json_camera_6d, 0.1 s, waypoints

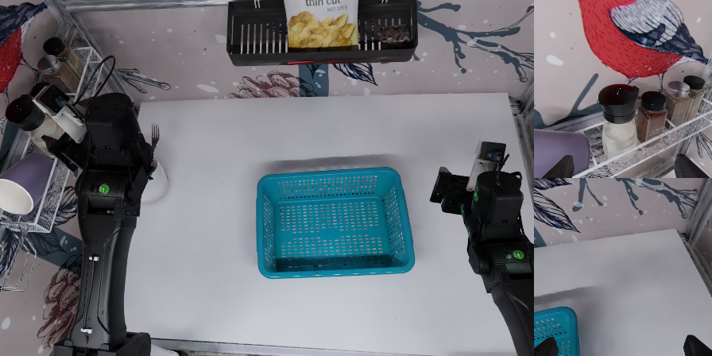R 391 -4 835, 19 -54 82, 98 15 -13, 85. L -356 -94 742, -84 -34 43, 50 -80 33, 69. Camera 1057, -10 -44 -89
{"right": {"position": [0.391, -0.004, 0.835], "rotation": [0.052, -0.832, -0.552, 0.981, 0.145, -0.127], "gripper": 0.085}, "left": {"position": [-0.356, -0.094, 0.742], "rotation": [-0.232, -0.492, -0.839, 0.498, -0.801, 0.332], "gripper": 0.069}}

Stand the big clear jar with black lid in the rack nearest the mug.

{"right": {"position": [0.392, -0.004, 0.836], "rotation": [0.055, -0.829, -0.557, 0.981, 0.149, -0.125], "gripper": 0.085}, "left": {"position": [-0.355, -0.096, 0.747], "rotation": [-0.232, -0.493, -0.839, 0.505, -0.798, 0.329], "gripper": 0.069}}
